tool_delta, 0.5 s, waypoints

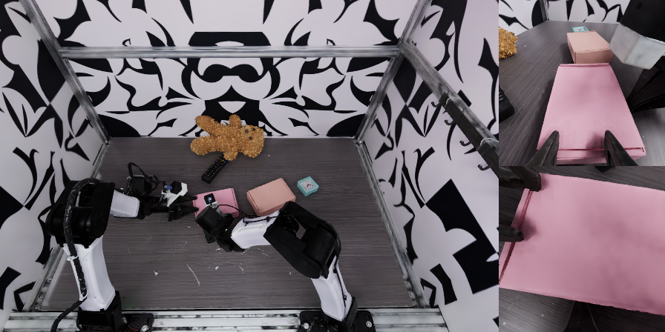R -108 859 436, -26 75 61, 92 -1 40, 0. L -186 824 493, 93 31 21, 22 1 -98, 45. Camera 878, 1 78 63, 100 -1 0

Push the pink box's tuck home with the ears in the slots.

R506500500500502501500 L491504501500497496501
